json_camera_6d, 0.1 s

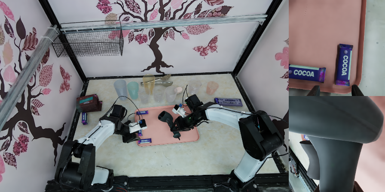R 166 186 870, -65 55 53, 71 19 68, 34. L -39 216 865, 61 41 67, 19 75 -63, 39. Camera 886, -5 -61 -79
{"right": {"position": [0.166, 0.186, 0.870], "rotation": [-0.268, -0.814, 0.515, 0.709, 0.195, 0.677], "gripper": 0.034}, "left": {"position": [-0.039, 0.216, 0.865], "rotation": [0.768, -0.514, -0.382, 0.187, 0.751, -0.633], "gripper": 0.039}}

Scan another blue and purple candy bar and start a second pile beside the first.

{"right": {"position": [0.166, 0.186, 0.870], "rotation": [-0.268, -0.814, 0.515, 0.708, 0.196, 0.679], "gripper": 0.000}, "left": {"position": [-0.022, 0.218, 0.852], "rotation": [0.743, -0.481, -0.466, 0.109, 0.773, -0.625], "gripper": 0.040}}
